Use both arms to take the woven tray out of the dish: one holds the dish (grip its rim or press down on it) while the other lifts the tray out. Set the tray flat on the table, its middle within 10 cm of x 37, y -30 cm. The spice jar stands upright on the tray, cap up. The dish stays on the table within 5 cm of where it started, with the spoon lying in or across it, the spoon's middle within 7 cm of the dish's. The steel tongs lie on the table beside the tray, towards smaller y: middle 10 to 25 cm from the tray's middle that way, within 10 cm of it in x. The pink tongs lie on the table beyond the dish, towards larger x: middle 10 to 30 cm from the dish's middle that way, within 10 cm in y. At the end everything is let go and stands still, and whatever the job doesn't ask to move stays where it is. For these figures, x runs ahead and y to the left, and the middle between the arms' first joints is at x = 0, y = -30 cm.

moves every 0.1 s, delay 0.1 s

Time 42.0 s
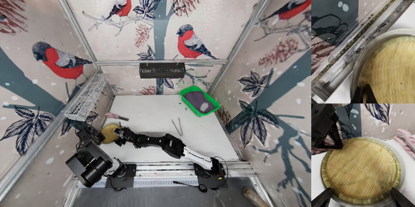C550 R419693321412536530532500595094 L385694316475587542573488568010

L508478500515488487491
R501502500 L509479500515487486492
L511478501517486485493
L512477503519486484494
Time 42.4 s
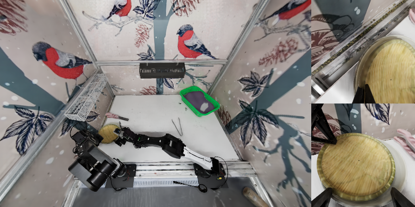C550 R419693321412536530532500595094 L386689313476585548563476574007

R501502500 L512482505516491487494
L512488508513495489495
L507491509509498494495
L502490509508498497495
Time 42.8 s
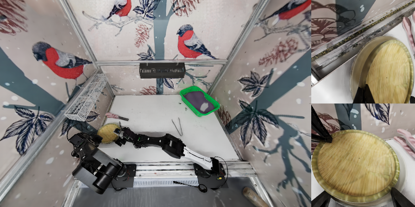C550 R419693321412536530532500595094 L388687312480583552553464577006

L500489509508499498495
L500489509508499499495
L500490509507499499495
L500490508506500500495
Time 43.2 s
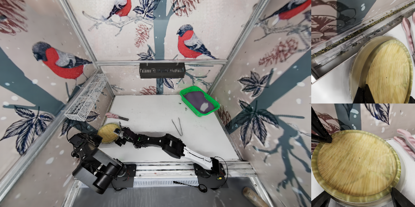C550 R419693321412536530532500595094 L389687312481583553550462577006

L500492508505501500495
L497496504
L495498501
L495499499499500503495
